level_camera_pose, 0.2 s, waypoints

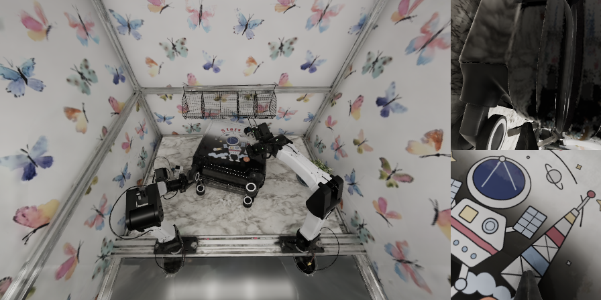R 130 656 525, -29 81 51, 86 -1 50, 0. L -175 798 421, 83 34 43, 34 -94 9, 0. Camera 897, 0 78 63, 100 0 0
R532664381471581551586499550000 L456699355583534543534406509000

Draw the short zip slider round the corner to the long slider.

R532665381471581551586499551000 L460698354587530540531405505000
